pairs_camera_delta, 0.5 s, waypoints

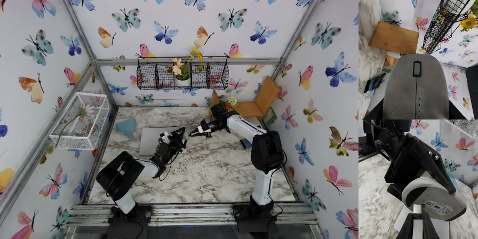R 75 81 823, -92 37 11, -34 -91 24, 13. L 29 75 825, 58 -65 48, -23 -70 -67, 62. Camera 884, 0 -64 -77

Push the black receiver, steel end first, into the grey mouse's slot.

R: position x=-6 y=+0 z=-2 rotation rx=+2.7 ry=+6.9 rz=-2.0 grip=-13 | L: position x=+0 y=+0 z=+1 rotation rx=+0.0 ry=+0.1 rz=+0.1 grip=-10
